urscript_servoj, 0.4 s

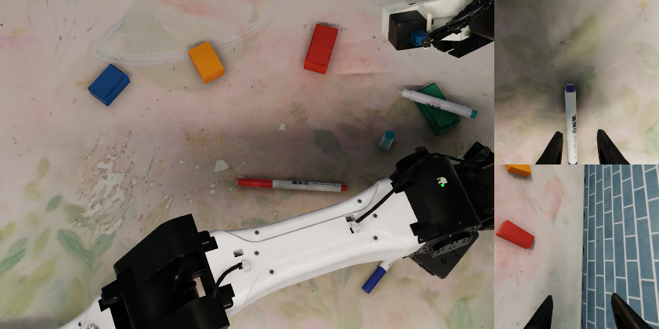R joints 5 94 67 -9 -33 -91, 450 -177 189, 63 60 -50, 58 6 81, 55. L joints -70 144 131 -67 -4 -29, 194 -188 39, 13 -15 -98, -65 -76 3, 33. Camera 4 -1 855, 33 3 -94, 0 -100 -3
servoj([0.0817, 1.6475, 1.1723, -0.1523, -0.5722, -1.5935]) # right
rq_move(98) # right
servoj([-1.2169, 2.5105, 2.2931, -1.1621, -0.0736, -0.5050]) # left
rq_move(162) # left

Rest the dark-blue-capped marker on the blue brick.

servoj([0.0949, 1.6460, 1.1425, -0.0367, -0.6159, -1.5666]) # right
rq_move(95) # right
servoj([-1.2154, 2.5155, 2.3064, -1.1922, -0.0925, -0.5102]) # left
rq_move(159) # left
